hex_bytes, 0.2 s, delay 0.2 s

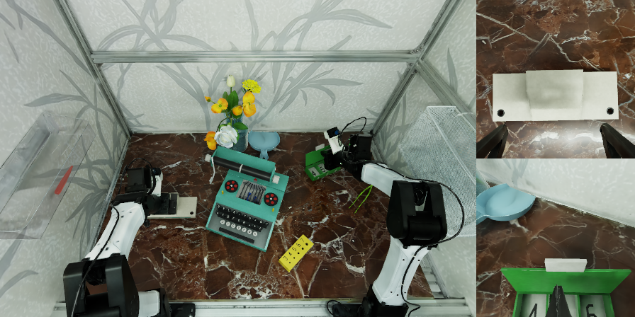R 338 779 625, -35 59 73, 91 1 42, 0. L -269 779 404, 0 88 47, 100 0 0, 95. Camera 873, 0 79 61, 100 0 0

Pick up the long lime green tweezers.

6B788D70762A705A2789A800800800800800800000
